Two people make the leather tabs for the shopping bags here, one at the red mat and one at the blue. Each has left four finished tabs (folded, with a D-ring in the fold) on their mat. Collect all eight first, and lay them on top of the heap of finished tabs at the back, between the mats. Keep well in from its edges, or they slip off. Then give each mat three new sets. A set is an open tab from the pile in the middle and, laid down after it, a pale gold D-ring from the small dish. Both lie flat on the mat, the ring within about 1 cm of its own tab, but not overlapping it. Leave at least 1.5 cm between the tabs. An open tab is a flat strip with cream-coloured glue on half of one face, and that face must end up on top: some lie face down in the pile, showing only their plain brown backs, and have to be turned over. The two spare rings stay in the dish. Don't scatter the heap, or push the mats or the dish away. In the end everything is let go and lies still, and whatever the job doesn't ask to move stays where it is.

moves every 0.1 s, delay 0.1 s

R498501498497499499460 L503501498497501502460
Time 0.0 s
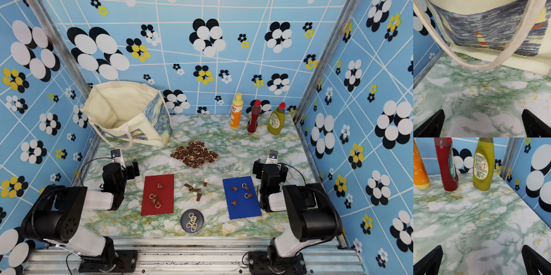C550 R569700378531534589595492469092 L401700381480539590598505519093

R496502496493498498460 L506502495494502504460
R491504492485496494460 L513503488485506510460
R485504489478493492471 L519502484479510516471
R478507485468488489481 L526504478470516522480
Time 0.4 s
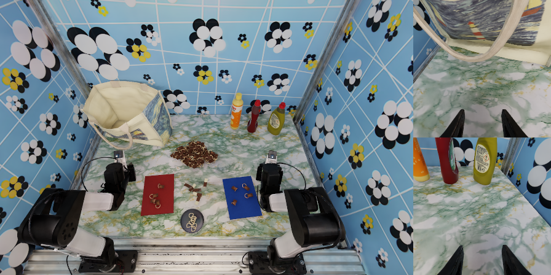C550 R568701377530541586595488472036 L404702379482546587598510515037

R477516478459485486495 L529513470462520526494
R474527468450479485500 L533523459453527529500
R472534460444474484500 L534529450448533531500
R471536453442469487500 L534530444446539529500
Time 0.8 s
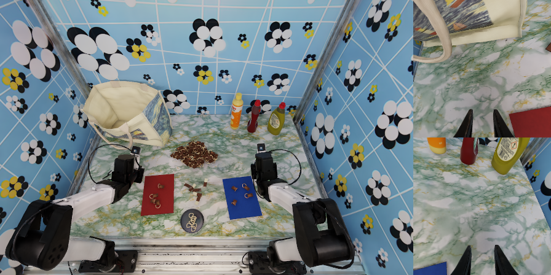C550 R560700375523563574596472494025 L417701375489567574593532485024

R471537450441465489500 L534532441445543526500
R472536448443464494500 L532532440447545519500
R472531448447463497500 L531528441450546514500
R475523452455466501500 L527520446457542507500
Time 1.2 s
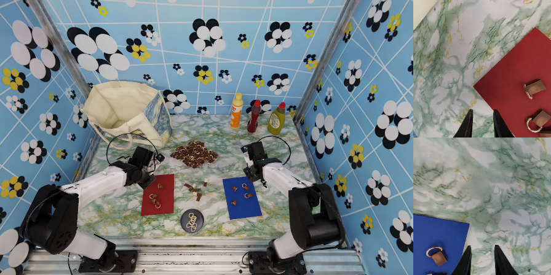C550 R551708367512591540588471538025 L430708363493592539568533434024

R477517457461469504500 L525515452463538503500
R483511464470476504500 L518509461472529500500
R487507471477482504500 L514505469478522499500
R491502476484488503500 L508502478485514499500
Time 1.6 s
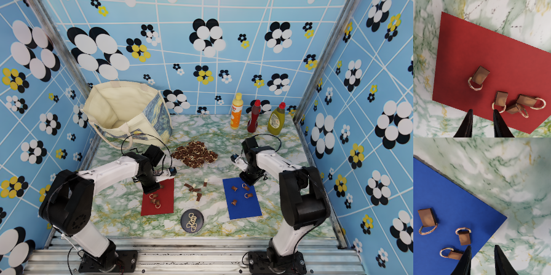C550 R545713360503599510574491567025 L438713353497599510539510408024

R494500482489492502500 L505500485490508499500
R496499486493495501500 L502500488493504499500
R496499489494496501500 L502499490495503500500
R497499490495497501500 L501499492495502500500
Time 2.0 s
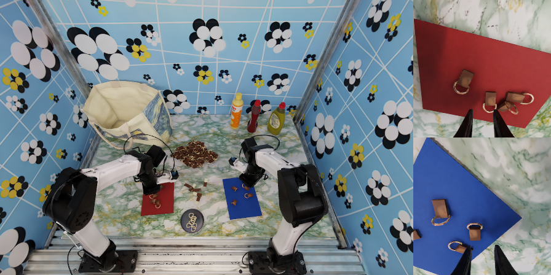C550 R544714357501600504570497572025 L440713351498600504532504405024

R497499490495498501500 L501499492495502500500
R498500492496498500500 L501499494496501500500
R498500495497499500500 L501500496
R499500498 L500500497
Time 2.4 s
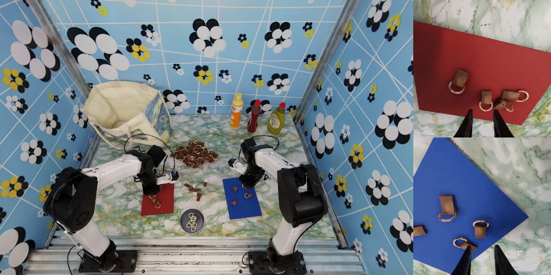C550 R543714355500600500568500573025 L440713349498600500530501405024

hold
hold
hold
hold
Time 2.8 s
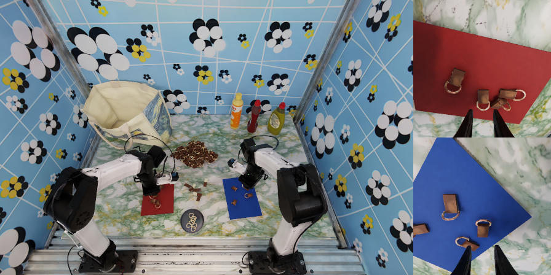C550 R543714355500600499568501573025 L440713349498600499530499405024

hold
R501502501500501500500 L501504501
R502504501500502500500 L501508501501501500500
R502510500500503500500 L501512501
R502514500501504500500 L500514500501502500500
R502518500501504500500 L499513499
R503521499500504500500 L499510498
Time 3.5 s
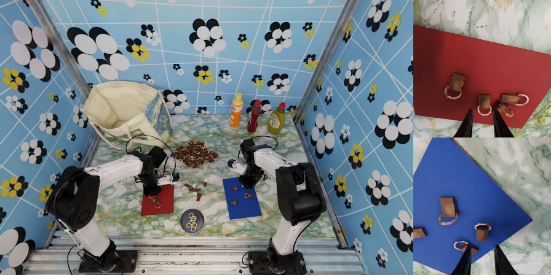C550 R543716355500600499568501573025 L440715349499600499529500404024

R503518499500503500500 L499507498
R502515500501503500500 L498506498
R502509499 L498506497
R502507499 L497506497
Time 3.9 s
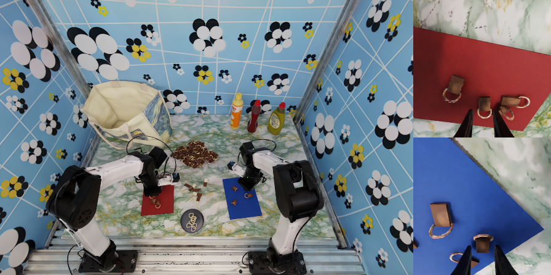C550 R543720355500600498569501573025 L441716349499600500528500404024

R503505498 L498505498
R503505498 L499503499
R503505497 L499506500
R503505496 L499509500
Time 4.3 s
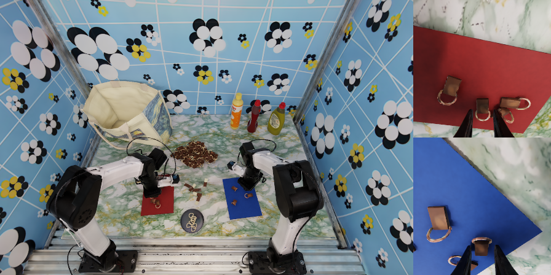C550 R543720355500600500569500572025 L440717348498600499528500404024

R502504497 L499511500
R501502498 L500511501
L500507502
L500503502
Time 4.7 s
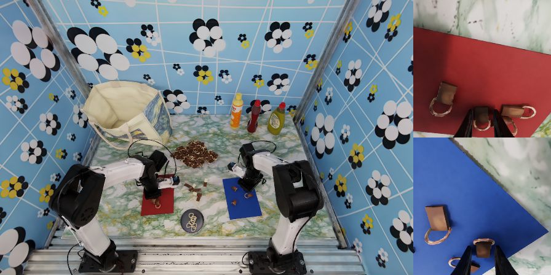C550 R543721354500600499570501571025 L440721348498600499528499404024

L500500502
hold
hold
hold
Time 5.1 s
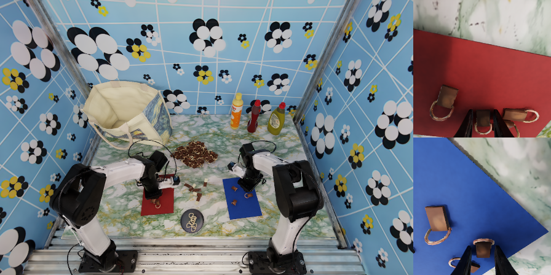C550 R543721354500600499570501571025 L440721349499600500528500404024

R501500500500500500485 L499500500500500500486
R501500500500500500485 L499500500500500500486
R500500499500500500492 L499500501500500500492
L499500501500499500495
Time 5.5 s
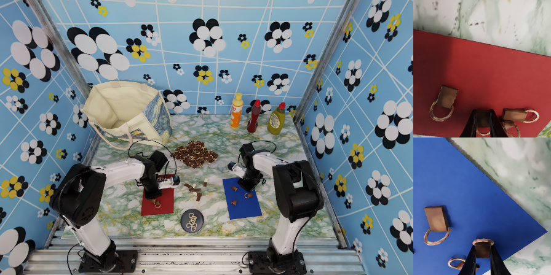C550 R543721355500600500570500571015 L440721349499600500528500404015

L500500500500499500495
L500500500500500500495
R500500499499500500506 L500500500500500500505
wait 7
L500495500
L500490500
L504478505501497499500
L509466511503494498500
L521458527508487494500
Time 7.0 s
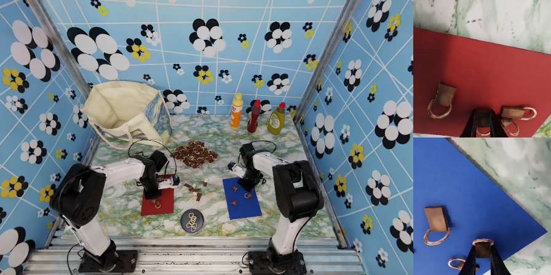C550 R543721355500600499570500571015 L440720349498600499528499404015

L530456536511480492500
L540463546513473488500
L547472552514468485500
L550482556513465482500
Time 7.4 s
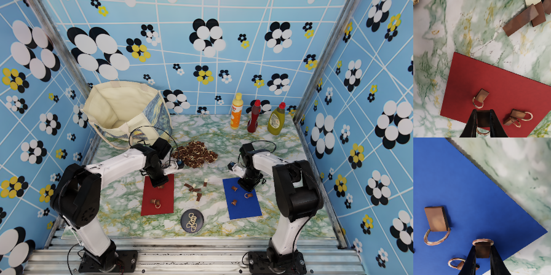C550 R543721355500600499570500571015 L449708361505599511545508411015

L553487560513464479500
L551485560513466478500
L549481559513469478500
L539481547511475481500
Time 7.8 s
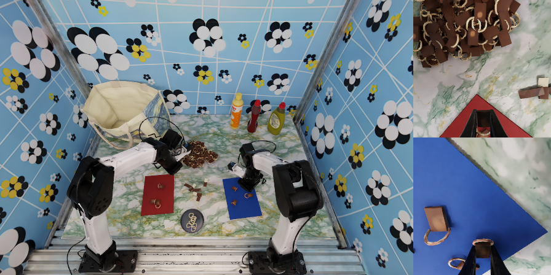C550 R543721355500600499570500571015 L463706376514596525571507430015

L531483537509481484500
L520487523506488489500
L513489517505492493500
L510490512504496495500
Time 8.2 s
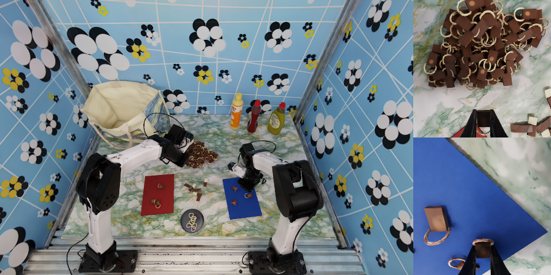C550 R543721355500600499570500571015 L470704385520592533583502444015

L509491511504497496500
L509491511504498496500
L509491511504499496500
L508492509504499497500
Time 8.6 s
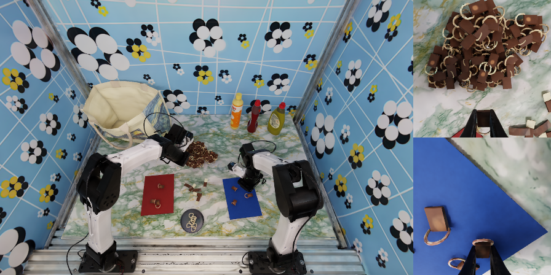C550 R543721355500600499570500571015 L470704386521592534584501446015

L505495505502500498500
L503498502
hold
hold
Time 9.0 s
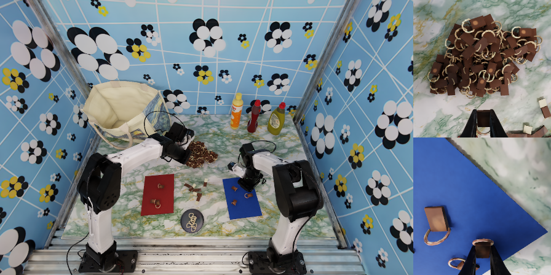C550 R543721355500600499570500571015 L472702388523590537585501447015

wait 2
L501504509498499501500
L502507519497498502500
L502515531494497504500
L498522533491497506500
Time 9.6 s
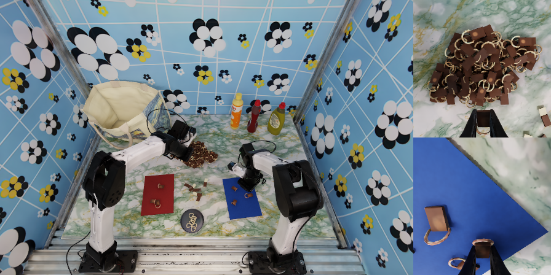C550 R543721355500600499570501571015 L475702393523590537585500447015

L492524522491497506500
L486525507492497505500
L485521493493499504500
L489517494496499503500
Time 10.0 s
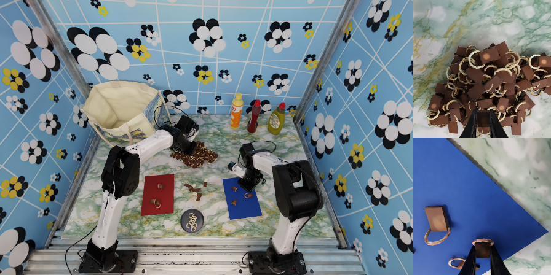C550 R543721355500600499570501571015 L477709401520592534586500449015

L490517494496499502500
L490518495497499502500
L491516496497499502500
L491514497497499502500
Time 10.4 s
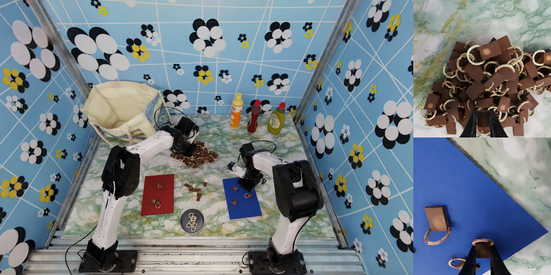C550 R543721355500600499570501571015 L476711400519593532586500449015

L492512497498499502500
L491511497
L491510497
L491509497498499502500
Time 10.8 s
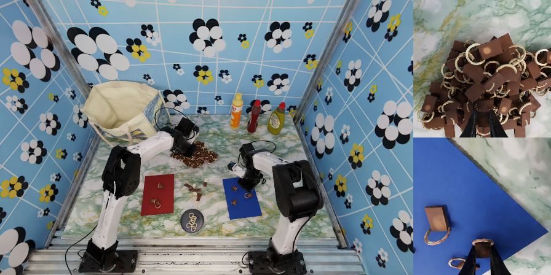C550 R543721355500600499570501571015 L476712400519593532586500449015

L491508497498499502500
L491508497498499502500
L492507498
L494504499
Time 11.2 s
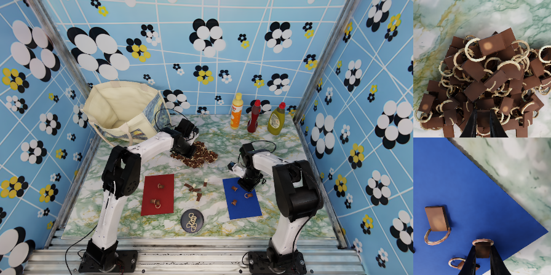C550 R543721355500600499570501571015 L475714400518593531586500449015

L496502500
L498501500
hold
hold
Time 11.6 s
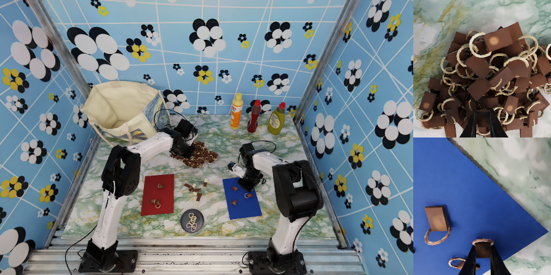C550 R543721355500600499570501571015 L474714399518594531586500450015

hold
L500499500500500500514
L500499500500500500514
L500491500500500500510
L500484500
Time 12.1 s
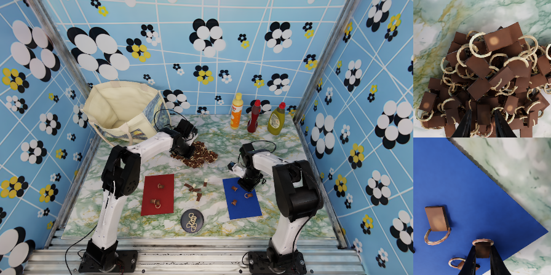C550 R543721355500600499570501571015 L474714399518594531586500450028

R500494500 L499472499500501500500
R500488500 L499461500500502500500
R493477506502500501500 L493463490499509504500
R486465516506501502500 L486466480499516507500
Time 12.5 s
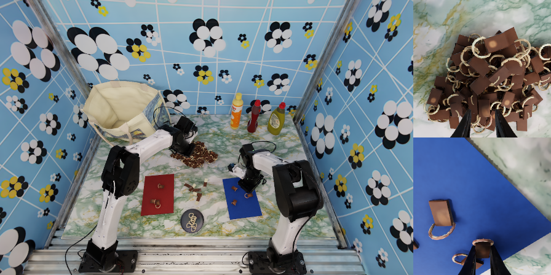C550 R543721352501600495570503571015 L474710400517594530586501449028

R469463530511503504500 L474476462497527512500
R455465537514505506500 L467479451496536515500
R438475544515506508500 L460482442495545517500
R429485550516508510500 L458484438494552517500
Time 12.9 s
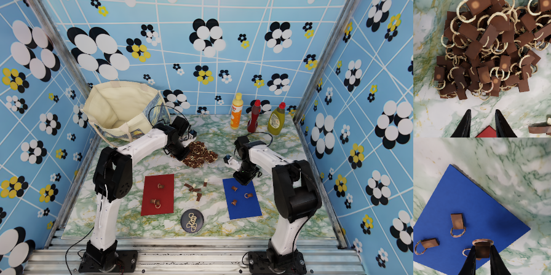C550 R535712359497600501572501570015 L467706390512597521571507430028

R424494556516510511500 L457488436492555516500
R420496560517511512500 L458491437491557514500
R420492563519512514500 L463499444491552511500
R420489564520512515500 L467507450491547509500
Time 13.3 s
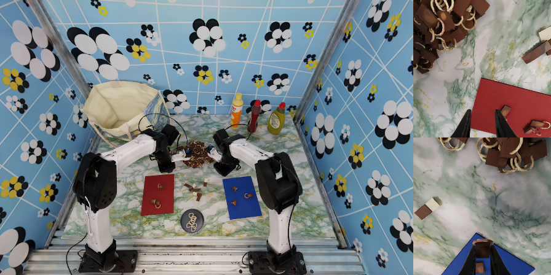C550 R513712372490599510576501565015 L454706371504600508527507404028

R430490556518511514500 L477513464493536506500
R439491551517509512500 L484516475495526503500
R456494539514507509500 L492511488499516501500
R469496531512506507500 L497506496501509499500
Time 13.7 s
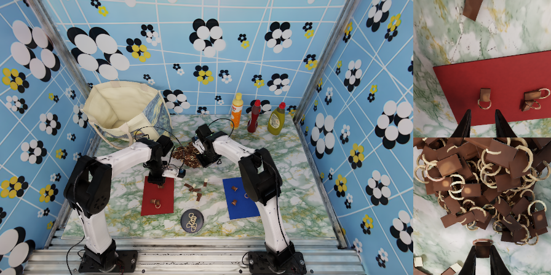C550 R494713386482596522581502559015 L446713359498600498493497400028

R480497523510504505500 L501499500502505499500
R485497520510503504500 L501497500502503499500
R486495519510502504500 L500496498
R487495518510501504500 L499496496
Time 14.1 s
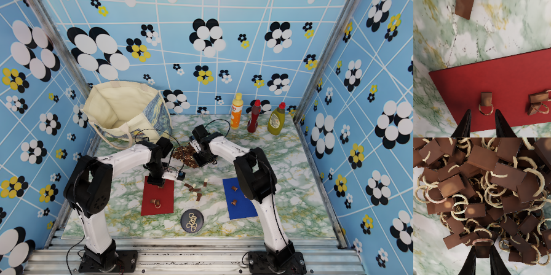C550 R490716388480595524583503556015 L446714360498600500488499401028

R488496516509501503500 L499496495
R489498514509500502500 L499496495
R491498513508501502500 L499495496
R491497512508500502500 L499494497
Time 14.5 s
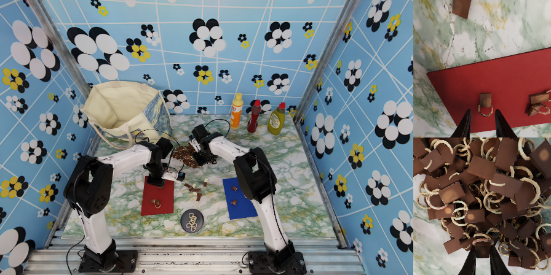C550 R490716389479595525583503556015 L446715360498600499488499401028

R490497512508500502500 L500495497
R491497512508500502500 L499497497
R491497512508500502500 L499500497
R490497512508500502500 L500501497
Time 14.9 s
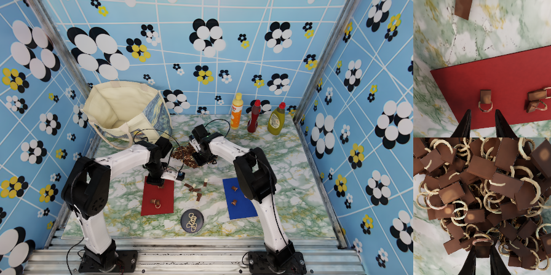C550 R490716389479594525583503556015 L446713360499600500487500401028

R490497512507500502500
R491497512507500503500
R491497512507500503500
R490497512507500503500
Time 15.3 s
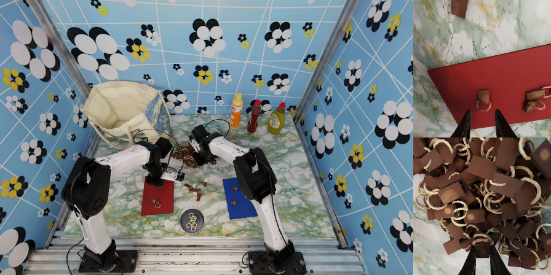C550 R490716389480595526583502556015 L446713359498600500487499401028

R490497512507500503514 L501502500500501500500
R490496512507500503510 L502505500500502500500
R490489512507500503505 L502510500500503500500
R487481510506499504500 L502515501500503499500
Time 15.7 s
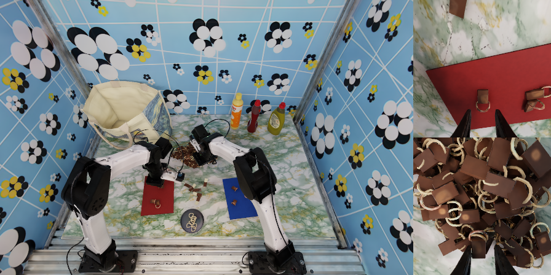C550 R491716390482595527583500555025 L445714359498600499487499401028

R488469509506499504500 L503519502
R488457509506499504500 L504521504
R498453501503498502500 L504520504
R509454493502497500500 L504519504
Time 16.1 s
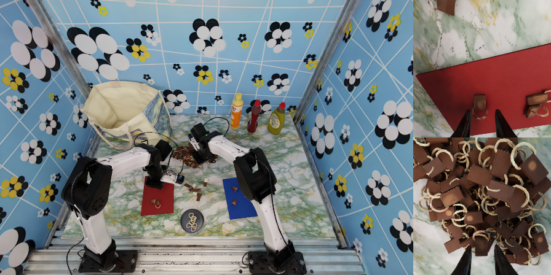C550 R489713390481594528583500556025 L445717358498600500485499401028

R527463477498494497500 L504515504
R539467467496491494500 L504512504
R552475456493489492500 L504510503
R561482452491488490500 L503509502
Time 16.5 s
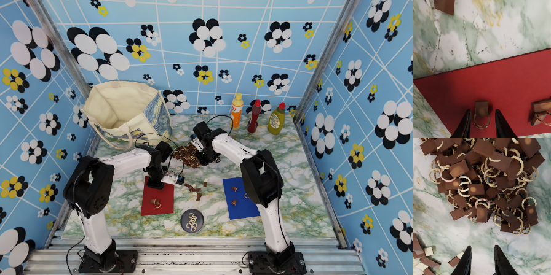C550 R496707382486597521580499560025 L445719358499600500485500401028

R564488450490486490500 L503509502
R561491450489485491500 L503509501
R552499456491486493500 L502508501
R546506461492487494500 L502504501
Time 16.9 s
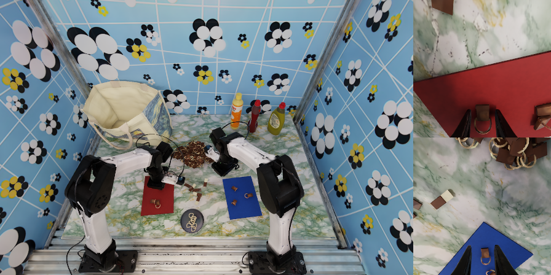C550 R517707365496600506573499568025 L445720359498600500485499401028

R532512474495489496500 L502501501
R521514486498491498500
R510509499502494500500
R503505506505496501500
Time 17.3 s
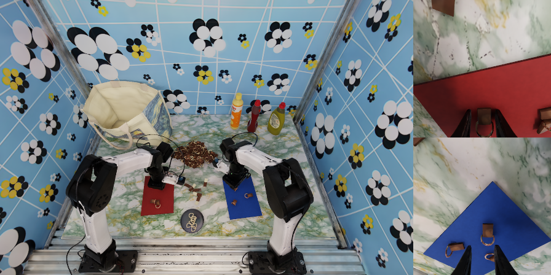C550 R527713353501600494567504574025 L446721359499600500484500401028

R501499510506498501500
R501496509505499501500
R501495508505499501500
R502494507504499501500
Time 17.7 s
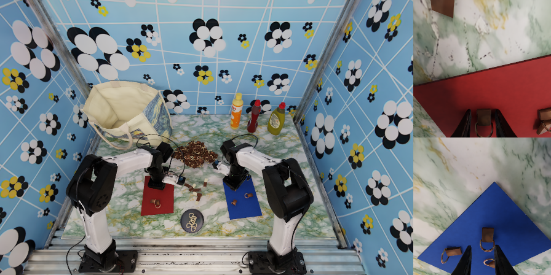C550 R527715354501600496565503576025 L446721359499600500484499401028

R502494506504499500500
R502494506503499500500
R502494505503499500500
R501494505
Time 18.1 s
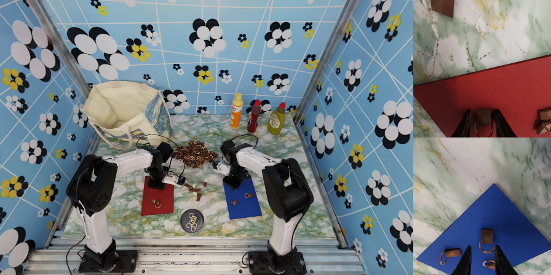C550 R527715354500600496565503576025 L446721359499600500484499401028

R501494504
R500495503
R499497502
R499499501
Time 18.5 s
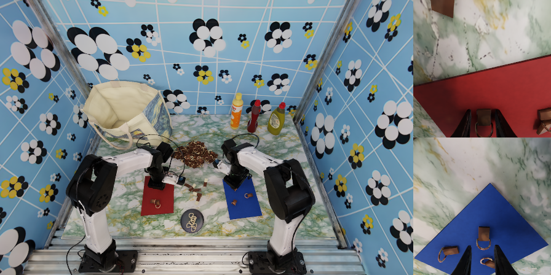C550 R528714355500600498564501577025 L446721359499600500484499401028

hold
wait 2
R500502501 L500500500500500501481
R500504502500499501500 L500500500500500501481
R500509501 L500500500500500500490
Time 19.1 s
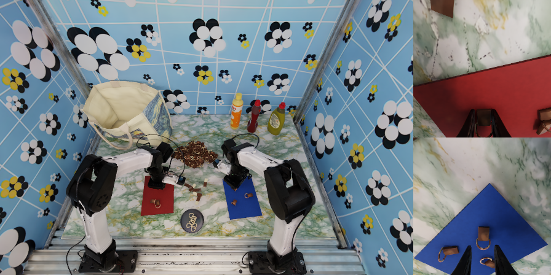C550 R528714355500600499564501577025 L446721359499600499484499401018

R501515501500498500500 L500500500500500500495
R502520499 L500500500500500500495
R503525496 L500500500500500500495
R503524495497499499500 L500500500500500500505
